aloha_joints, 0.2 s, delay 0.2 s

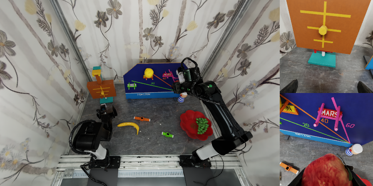R joints 22 89 109 -64 9 4, 381 -172 364, 71 14 -69, 23 -97 4, 60. L joints -3 92 11 71 -18 -7, 360 332 117, 96 24 -17, 25 -97 7, 95. Camera -119 86 912, 63 -2 -78, -1 -100 1
[-0.044, 1.601, 0.194, 1.232, -0.319, -0.128, 1.00, 0.385, 1.556, 1.905, -1.110, 0.151, 0.075, 0.63]

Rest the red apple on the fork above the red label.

[-0.044, 1.601, 0.194, 1.232, -0.319, -0.128, 1.00, 0.422, 1.663, 2.028, -0.966, 0.308, 0.179, 0.19]
